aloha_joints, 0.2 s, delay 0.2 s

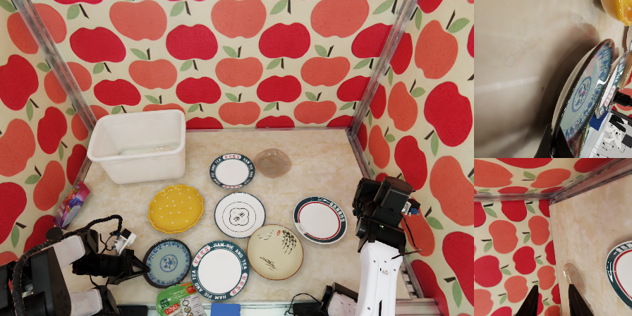R joints -28 48 39 -19 -12 84, 288 -413 220, 86 -22 -46, -45 11 -89, 32. L joints 23 73 20 -52 45 18, 130 232 19, 11 -71 -69, 15 -68 72, 5. Camera -140 -54 858, 64 0 -76, -1 -100 -1
[0.408, 1.276, 0.353, -0.905, 0.778, 0.315, 0.06, -0.482, 0.835, 0.681, -0.336, -0.211, 1.464, 0.34]

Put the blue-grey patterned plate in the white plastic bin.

[0.497, 1.255, 0.557, -1.193, 0.762, 0.456, 0.00, -0.482, 0.835, 0.681, -0.336, -0.211, 1.464, 0.35]
